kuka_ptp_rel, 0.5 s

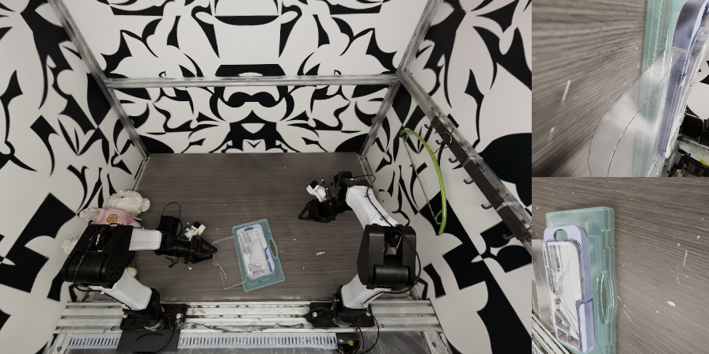R joints -2 92 67 -62 -42 -12, 292 -206 139, 6 66 -75, 20 -75 -64, 39. L joints -2 94 27 -13 62 -17, 203 142 34, 1 -89 -46, 13 -45 88, 35. Camera -117 -59 889, 62 0 -78, -1 -100 0

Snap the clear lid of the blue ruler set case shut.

L: PTP_REL {A1 -1.96, A2 -8.29, A3 3.32, A4 -7.19, A5 -0.44, A6 -4.32}
L: GRIP(35.6)
